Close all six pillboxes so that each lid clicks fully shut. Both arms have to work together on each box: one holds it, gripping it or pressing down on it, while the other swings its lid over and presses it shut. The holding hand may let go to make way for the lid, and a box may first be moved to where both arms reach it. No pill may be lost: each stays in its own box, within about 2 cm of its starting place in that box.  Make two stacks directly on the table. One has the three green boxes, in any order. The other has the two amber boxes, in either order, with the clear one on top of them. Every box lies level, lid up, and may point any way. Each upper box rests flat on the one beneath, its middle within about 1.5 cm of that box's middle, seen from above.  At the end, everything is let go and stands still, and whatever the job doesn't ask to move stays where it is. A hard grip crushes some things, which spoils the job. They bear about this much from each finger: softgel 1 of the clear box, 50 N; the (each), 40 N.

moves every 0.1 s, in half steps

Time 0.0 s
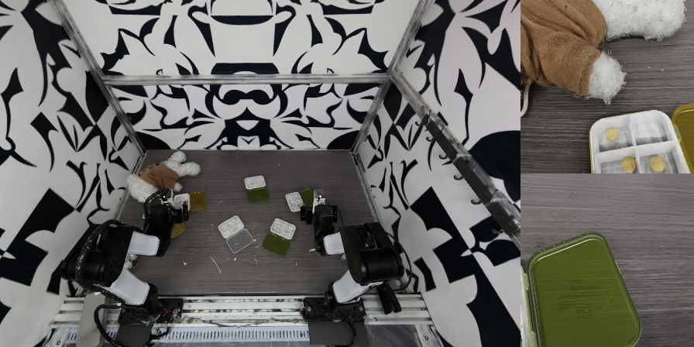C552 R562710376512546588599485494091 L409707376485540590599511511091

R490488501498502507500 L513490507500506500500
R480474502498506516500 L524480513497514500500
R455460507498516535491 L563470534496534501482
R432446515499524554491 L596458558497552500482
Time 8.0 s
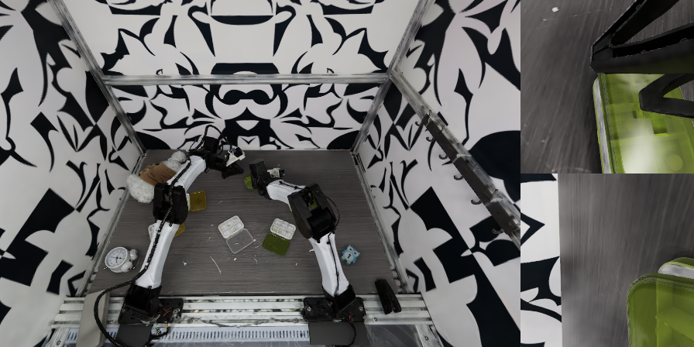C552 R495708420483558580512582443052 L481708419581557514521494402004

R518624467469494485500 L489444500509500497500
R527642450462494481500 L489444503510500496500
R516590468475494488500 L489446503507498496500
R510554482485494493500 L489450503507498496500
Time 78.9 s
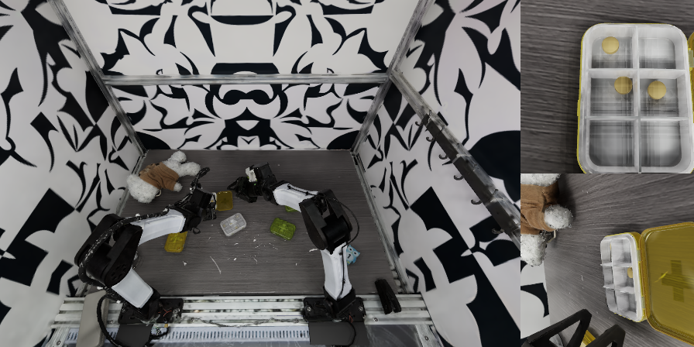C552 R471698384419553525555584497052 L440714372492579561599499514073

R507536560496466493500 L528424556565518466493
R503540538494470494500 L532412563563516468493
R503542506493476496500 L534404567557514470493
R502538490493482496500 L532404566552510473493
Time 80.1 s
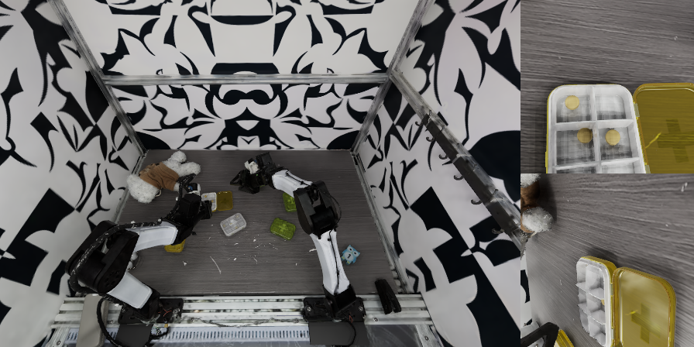C552 R473704395418556512557582505052 L443707377510559580598480502042

R500504494 L505480514509500497493
L504488510504500499493
L501496504501500499493
L500502500500500500493
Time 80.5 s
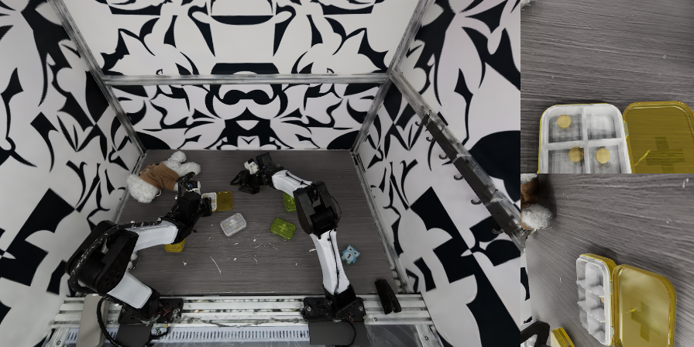C552 R473704395418556511557582506052 L444705379511555583598479501033

L499504499499500501493
L497506497499500501493
L497506497499500501493
L497506497499500501493
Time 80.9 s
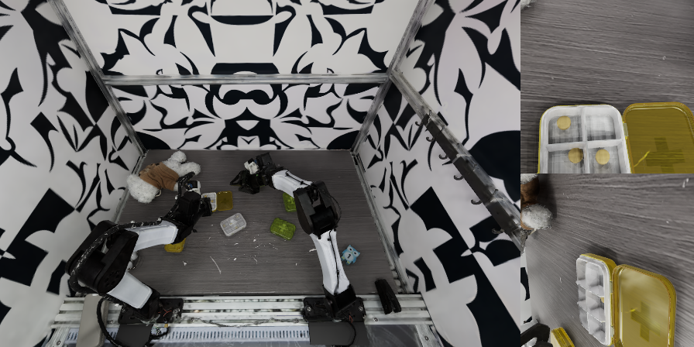C552 R473704395418556511557582506052 L444705379511555583598479501023

L497506497497500500493
L499506496497500500493
L499506496497500500493
L500506497499500501493
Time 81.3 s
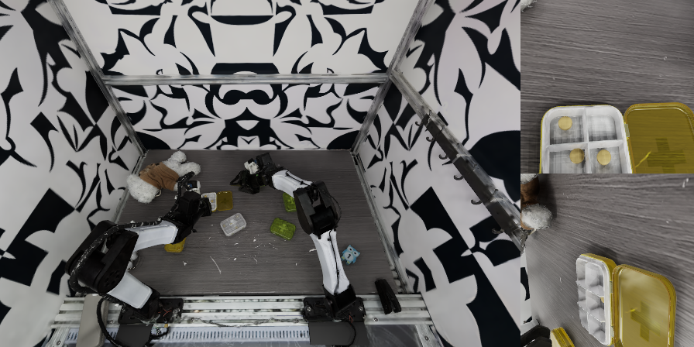C552 R473704395418556511557582506052 L444705379511555583598479501012

L500506497499500501494
L500504497
L500504497
L500506497
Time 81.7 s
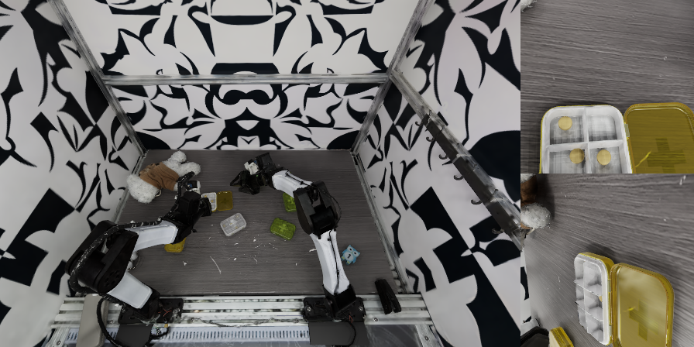C552 R473705394418556511557582505052 L444705379511555583598479501006

L500504497
L500504497
R500498497500504500500 L497504497497504500500
R497510494500508500500 L491518511497508500500
R493518493500512500500 L487532527499512501500
R486522497504514502500 L485548536500512500500
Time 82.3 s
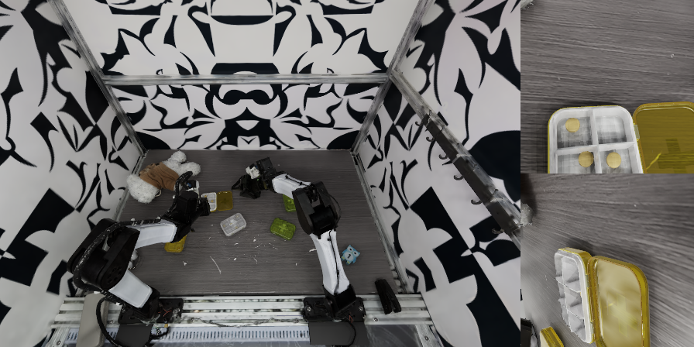C552 R474711392419558510558581500052 L441708380512557581598480499006

R476518501508514503500 L492556541501514499500
R472516508511512503500 L502538537506512497500
R474518513511510503500 L508520534510510496500
R478528512507506502500 L508518517503508497500
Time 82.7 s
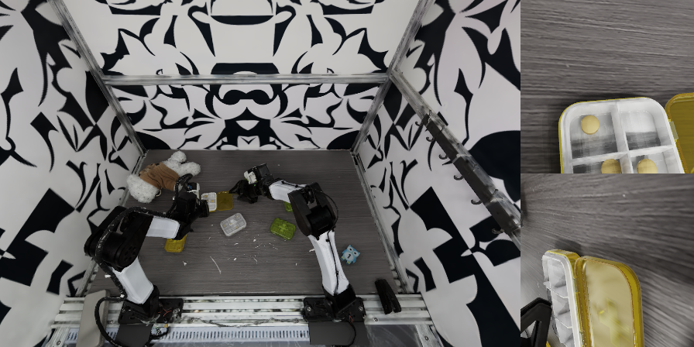C552 R471715390419557514558582500052 L440716384515558580598480496006

R486550502500506497500 L504534499494506500500
R492566486490504493500 L496558473479504504500
R494568473486502488500 L490584454467502506500
R491572467482502487500 L486602439459502509500
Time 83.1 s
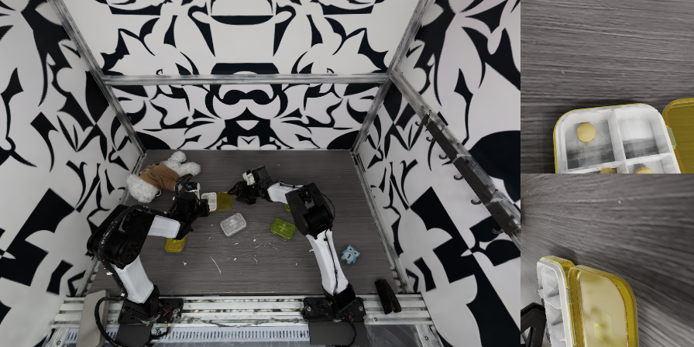C552 R469717391418556515557582501052 L440717385516557581598480495006

R490582460478502482500 L482620423450502511500
R484582460478502482500 L478630413446502513500
R481582460478502482500 L477636403442502514500
R475578463479502481500 L474646395436502514500
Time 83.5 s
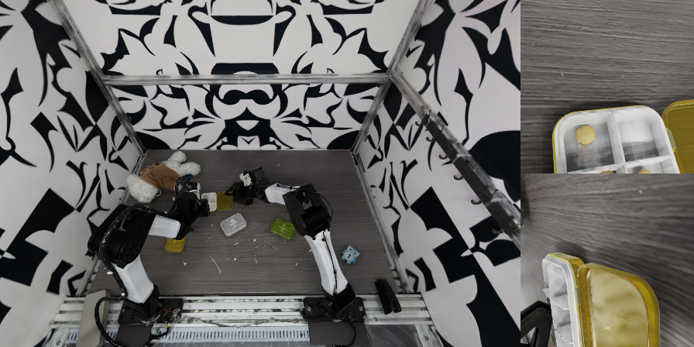C552 R465717389418555514556583501052 L440717385516556581598480495006

R475574468481504483500 L470656385430502517500
R474566475485504484500 L473648390435502515500
R475558480486506486500 L476640399439502514500
R479528495493506490500 L477632406443502513500
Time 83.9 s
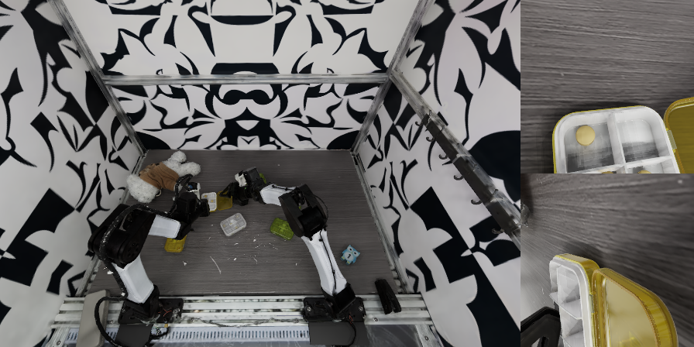C552 R460717389418555514556583502052 L440717385516556581598480495006

R481498509500508494500 L478624413446502513500
R484480512500508494500 L482616420450502511500
R484462515503506497500 L483610427453502512500
R478450512 L485602435457502510500
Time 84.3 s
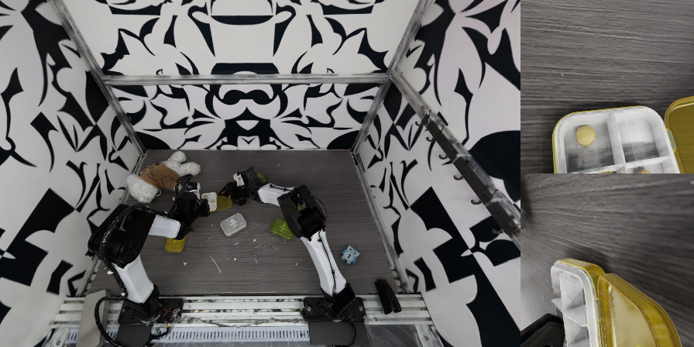C552 R458716389419557515558582500052 L440717385516556581598480495006

R473442509 L487594440460502507500
R467438506 L489586447463502508500
R463432505 L488578453467502506500
R456434506504504502500 L491570459472502505500
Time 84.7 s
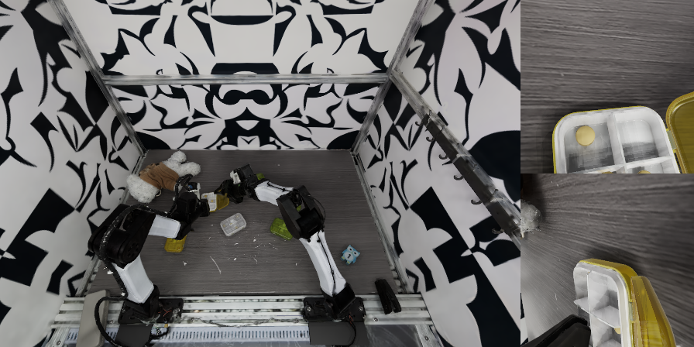C552 R455713389420558515558581500052 L440717385516556581598480495006

R452438504504504502500 L494564464474502505500
R453452503504504502500 L495556469477502505500
R460474499501504499500 L496548476482502504500
R473492501500506497500 L500500497497502500500
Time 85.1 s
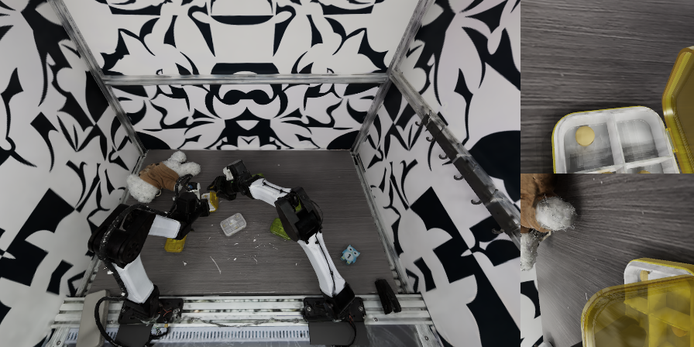C552 R448705388419556515557582502052 L440717385516556581598480495006

R481500507499506496500 L505452520514502495500
R487500510499506496500 L496432510511502495500
R487496510500506497500 L487414501509502495500
R487496507 L472412485504502499500
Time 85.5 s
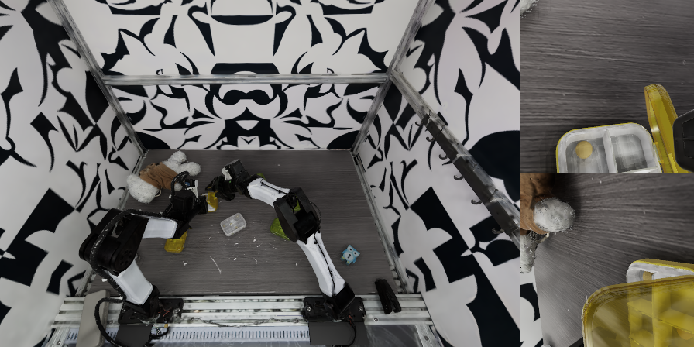C552 R447706388420558515558581500052 L439708385517552584597478494006

R484498507 L463432472497502500500
R477502505 L459466459490502501500
R473504506 L456492448484504504500
R463508505 L460506447484504504500
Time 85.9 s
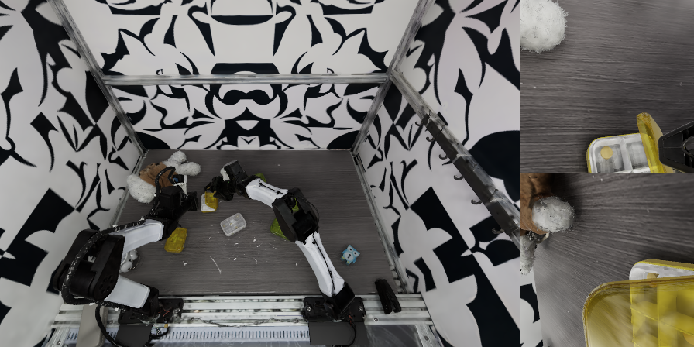C552 R445706388420558515558581500052 L432698381516552584598479495006

R455510504 L466508452486504502500
R452516504 L478508465492506500500
R453522503 L484508474494506500500
R475556499496506493500 L493510481494506500500
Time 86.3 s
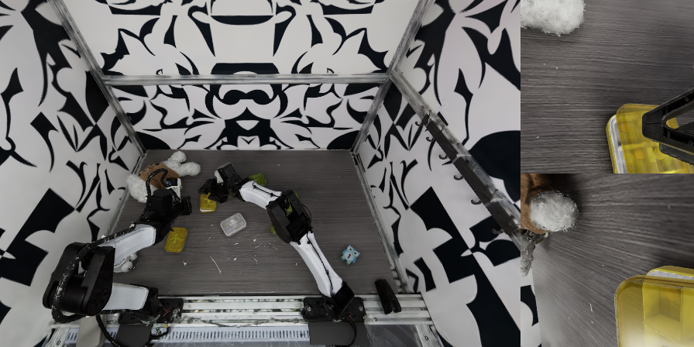C552 R438709387419557515558582501052 L427699377516555582598479495006

R494588494490508487500 L498506486
R514616486482508478500 L500502492
R529638478477508470500 L500500494
R519588488486506480500 L500500494
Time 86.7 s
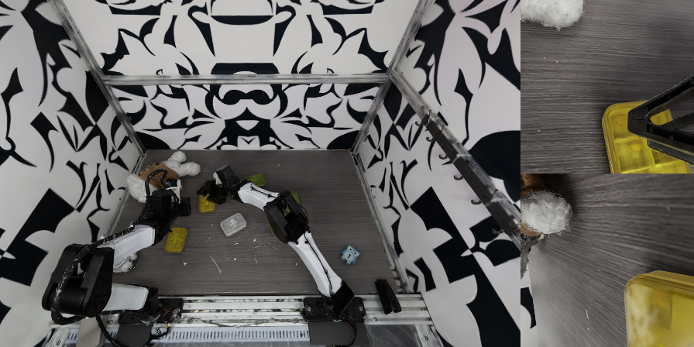C552 R437712387419557515557582500052 L427699376517556581598479494006

R507554496493506487500 L500500494
R500498503500504497500 L499500496
R493444513508504506500
R510438513506504503500
